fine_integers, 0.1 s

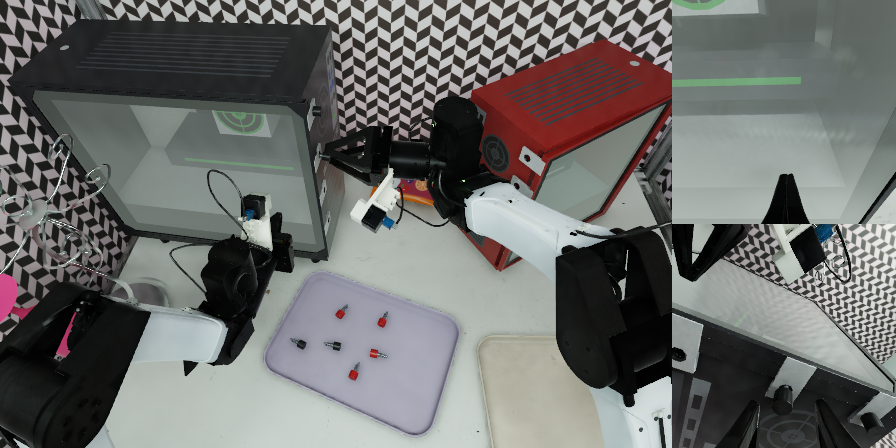R 495 59 280, 14 99 1, -43 5 90, 39. L 470 169 151, 98 -16 -12, -16 -99 0, 0. Camera 2 -2 725, 62 9 -78, 5 -100 -8
49531,5917,28016,-3038,19337,18943,3893,46966,16941,15141,22698,-1826,20056,0

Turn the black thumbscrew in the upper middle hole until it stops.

49654,6186,28087,-2148,19754,19523,3226,47259,16853,15237,22706,-1808,20087,0
